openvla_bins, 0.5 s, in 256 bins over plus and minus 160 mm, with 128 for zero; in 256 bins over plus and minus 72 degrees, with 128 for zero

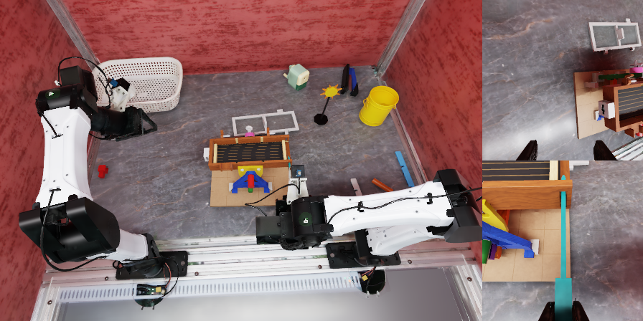R 138 102 729, 6 -26 96, 100 -3 -7, 11. L -255 -84 729, 45 6 89, 89 -15 -43, 45. Camera 831, -2 -49 -87

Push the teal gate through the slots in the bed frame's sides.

127 121 132 128 128 128 0 128 128 128 128 128 128 131
